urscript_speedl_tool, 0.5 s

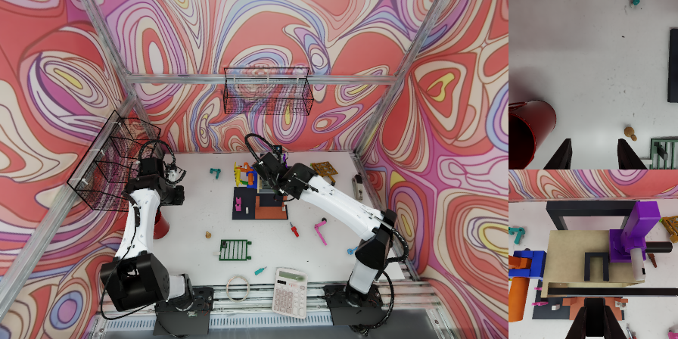R 80 616 479, -1 69 72, 100 1 0, 13. L -292 690 426, 4 91 41, 100 -5 2, 38. Camera 890, 1 77 64, 100 -1 0

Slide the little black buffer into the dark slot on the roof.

speedl(in_tool([0.002, 0.003, 0.017, 0.00, 0.01, 0.00]), a=5) # right
rq_move(255) # right
speedl(in_tool([0.000, 0.000, 0.000, 0.00, 0.00, 0.00]), a=5) # left
rq_move(147) # left
